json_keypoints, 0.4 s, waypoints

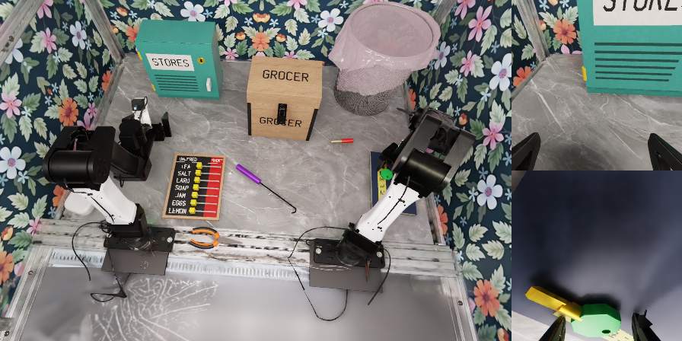R 256 -442 31, -13 12 -98, -71 -70 1, 54. L 381 335 97, 96 11 -25, 10 -99 -4, 94. Camera -197 -49 878, 46 3 -89, 7 -100 0
{"right": {"points": [272.0, -456.6, 148.7, 282.7, -415.9, 30.4, 230.2, -467.9, 30.8]}, "left": {"points": [265.4, 322.0, 127.1, 386.6, 278.3, 94.5, 375.0, 391.6, 98.9]}}

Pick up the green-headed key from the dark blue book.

{"right": {"points": [273.0, -456.7, 147.7, 280.8, -419.5, 29.2, 234.3, -466.2, 29.9]}, "left": {"points": [265.5, 322.0, 127.2, 386.7, 278.4, 94.7, 375.1, 391.7, 99.2]}}
